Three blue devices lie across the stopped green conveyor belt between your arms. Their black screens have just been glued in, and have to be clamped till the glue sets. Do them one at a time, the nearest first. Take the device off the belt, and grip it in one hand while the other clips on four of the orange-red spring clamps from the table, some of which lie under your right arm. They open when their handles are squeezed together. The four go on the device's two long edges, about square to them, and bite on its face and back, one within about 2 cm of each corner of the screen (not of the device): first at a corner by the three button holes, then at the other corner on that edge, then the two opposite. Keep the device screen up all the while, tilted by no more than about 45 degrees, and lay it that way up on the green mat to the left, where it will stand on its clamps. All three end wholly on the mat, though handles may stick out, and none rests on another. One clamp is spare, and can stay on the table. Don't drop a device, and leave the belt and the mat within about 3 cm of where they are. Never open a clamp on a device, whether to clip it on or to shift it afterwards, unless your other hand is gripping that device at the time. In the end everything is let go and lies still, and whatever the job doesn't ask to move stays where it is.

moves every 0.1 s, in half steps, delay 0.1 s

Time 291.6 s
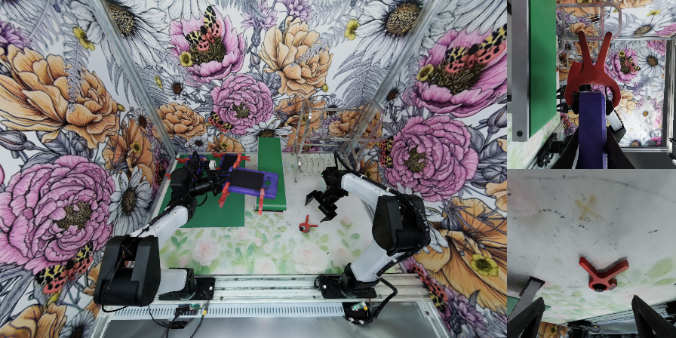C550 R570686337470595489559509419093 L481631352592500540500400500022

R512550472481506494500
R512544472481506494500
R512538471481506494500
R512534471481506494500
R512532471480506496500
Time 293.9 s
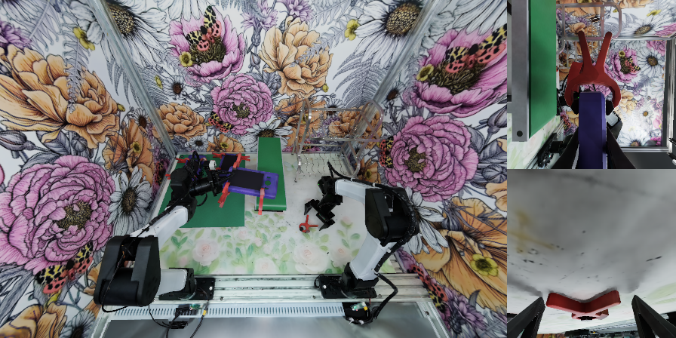C550 R572699332473594479557498418093 L481631352592500540500400500022

R501508507
R500506504
R501506503
R501506503
R501504503
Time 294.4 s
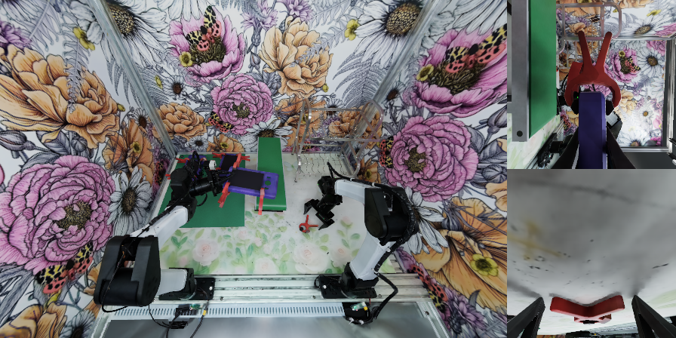C550 R572700333472594480557499418093 L481631352592500540500400500022

R501504503502500501460
R499502502502500501460
R500502500502500501460
R500502500503500499460
R500502500503500499460
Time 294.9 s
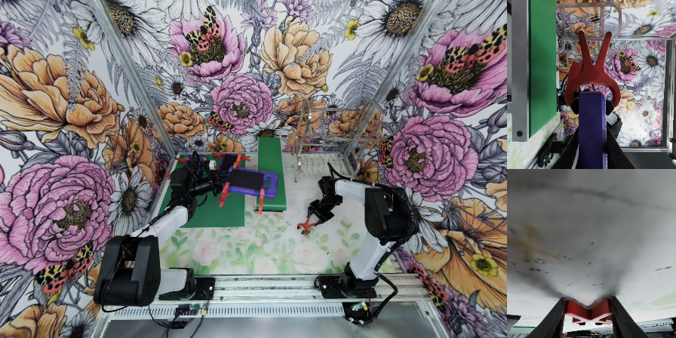C550 R572700333471594480556500417038 L481631352592500540500400500022

R501498503503500499473
R502498505503498497483
R502498505503498497483
R502498505503498497483
R500478504
R500456504
R499420517514502508490
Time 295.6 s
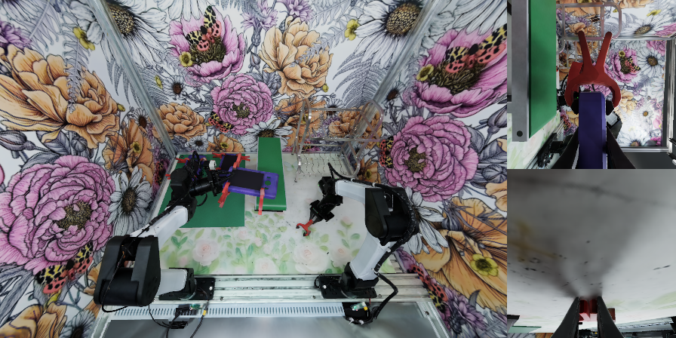C550 R572700333471594480556499417018 L481631352592500540500400500022

R497386533526506522490
R490360550537508531490
R483350556539510536490
R470352561538506538490
R457354565537504540490
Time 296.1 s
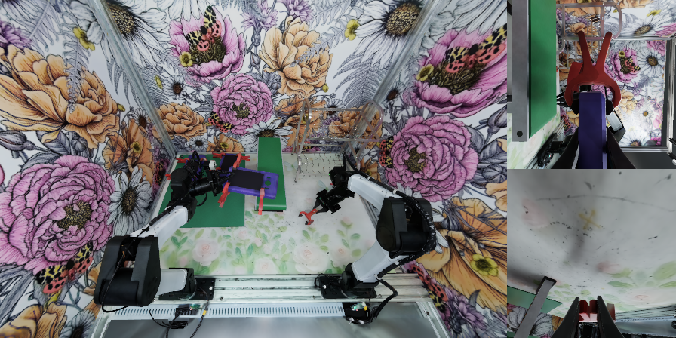C550 R573682341461592498550519416018 L481631352592500540500400500022

R446358571537502540490
R438360576538502538490
R423368580538502538490
R411376582538502538490
R399398574535500535490
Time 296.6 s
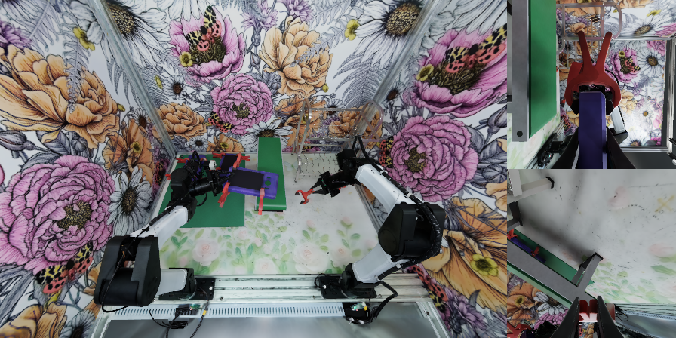C550 R565661356445582518541545421018 L481631352592500540500400500022

R399416568532498531490
R405428566529498530490
R432440554525500524490
R431444551526498522490
R422444550527498522490
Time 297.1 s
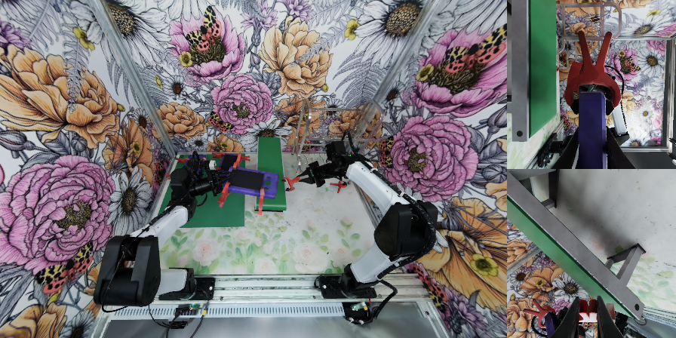C550 R551653365436572527536559428018 L481631352592500540500400499022

R405444551529494523490
R422450541524494521490
R422452541526494522490
R419448542528494525490
R403446544532490527490
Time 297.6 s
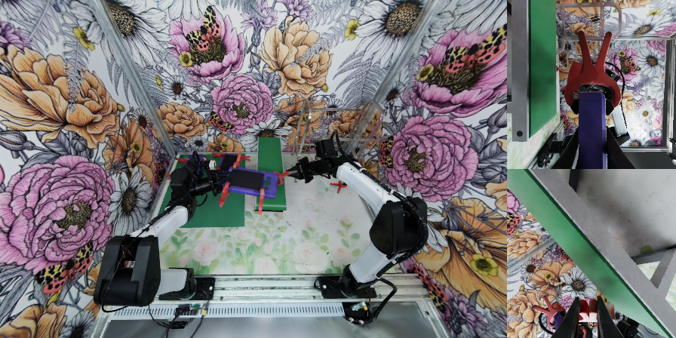C550 R539651371431564533532568434018 L481631352592500540500400499022

R421454532526490522490
R422452534528488525490
R419446537533484529490
R422444534533484529490
R427440530536476533490
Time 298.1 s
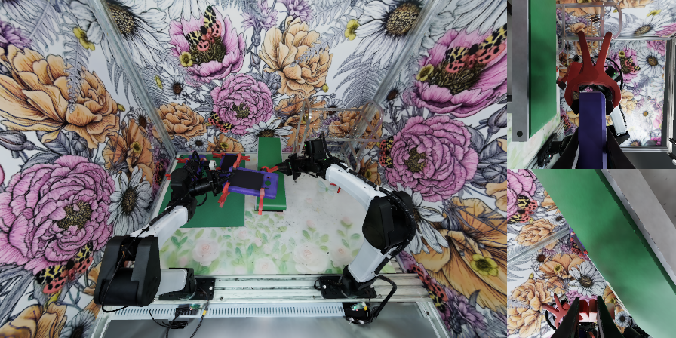C550 R525648377423552537526579445018 L481631352592500540500400499022

R437432532539472536490
R456426531545466538490
R469422528548464540490
R487410521551462539490
R504402517555460539490
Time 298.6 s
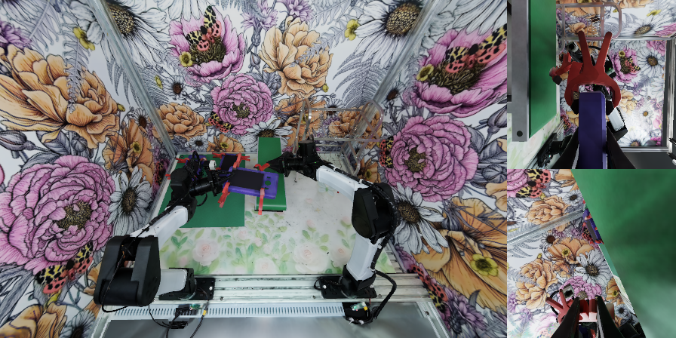C550 R516648382411533530519589459018 L481631352592500540500400499022

R516400504556460537490
R518402494557458535490
R514410478555458530490
R512420471550460526490
R511432470544464519490
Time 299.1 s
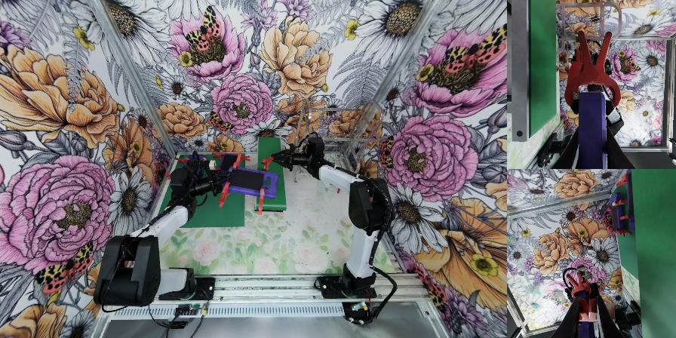C550 R520639385402510518507598482018 L481631352592500540500400499022

R507444473538472514490
R500456474528478510490
R493462475523482508490
R487468475517484505490
R484474476514484504490
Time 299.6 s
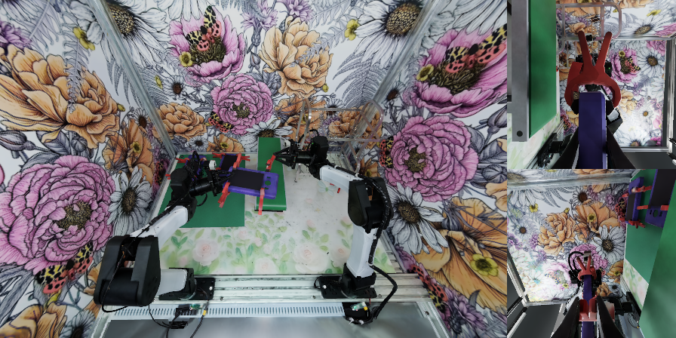C550 R522634382400501507501600495018 L481631352592500540500400499022

R488478482512488503490
R491480485510490502490
R490480487512492503490
R491480490512492503490
R491480490512492503490
